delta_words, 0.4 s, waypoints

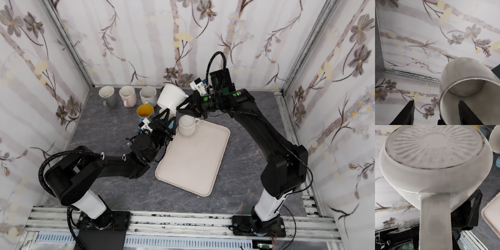R -27 605 484, -90 44 10, 44 89 9, 15. L -72 670 505, 41 -15 90, -37 -93 2, 54. Camera 921, 0 83 56, 100 0 0

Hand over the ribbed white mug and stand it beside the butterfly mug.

R left 21 down 6 near 19 ccw 2 tipright 2 close 15 L left 16 up 3 away 9 ccw 3 tipright 2 close 37
